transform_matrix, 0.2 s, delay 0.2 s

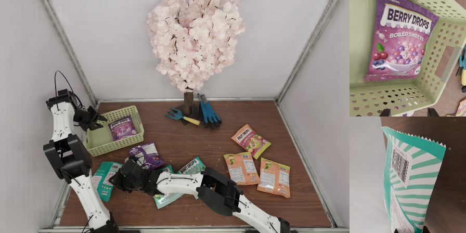R 217 343 60, 20 84 -51, -13 -49 -86, 17. L 464 416 158, 36 -44 -82, 58 -58 57, 34. Camera -112 52 882, 64 2 -76, 0 -100 -2
right matrix: 0.971 -0.126 0.202 0.217 -0.238 -0.492 0.837 0.343 -0.006 -0.861 -0.508 0.060; gripper: 0.017
left matrix: 0.730 0.582 0.359 0.464 0.682 -0.583 -0.443 0.416 -0.049 0.568 -0.822 0.158; gripper: 0.034

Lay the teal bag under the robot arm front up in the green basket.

right matrix: 0.971 -0.112 0.210 0.218 -0.238 -0.424 0.874 0.346 -0.009 -0.898 -0.439 0.108; gripper: 0.000
left matrix: 0.729 0.582 0.360 0.464 0.683 -0.580 -0.444 0.416 -0.049 0.569 -0.821 0.158
